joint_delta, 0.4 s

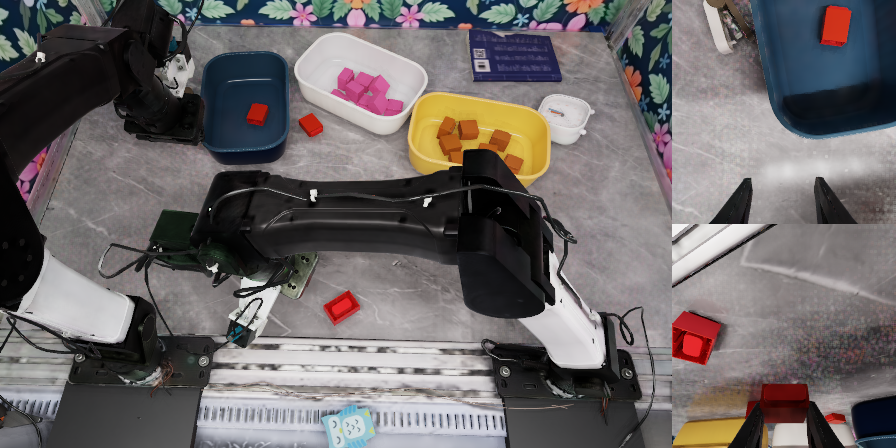R joints 81 129 112 -78 20 -72, 126 95 85, 31 -14 -94, 43 90 1, 31. L joints -5 84 63 -48 0 -1, 329 275 128, 34 -3 -94, -9 -100 0, 46. Camera -133 20 693, 48 2 -88, 3 -100 0

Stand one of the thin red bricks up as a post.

R484427383636486592488 L478513511494478463506
